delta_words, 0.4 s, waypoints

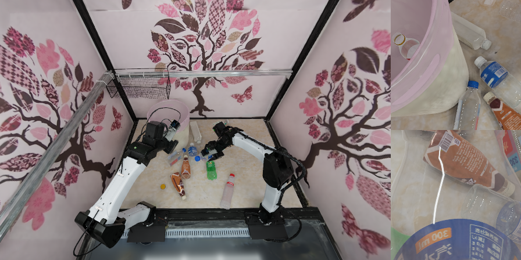R 65 752 426, -59 80 -10, -47 -24 85, 55. L -125 585 430, 28 65 71, 80 26 -55, 53. Camera 897, -1 77 64, 100 1 0

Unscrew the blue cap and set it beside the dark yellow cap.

R left 19 up 19 away 3 tipaway 2 ccw 3 tipleft 5 close 10 L right 35 down 13 near 37 tipaway 7 cw 16 tipleft 6 open 1
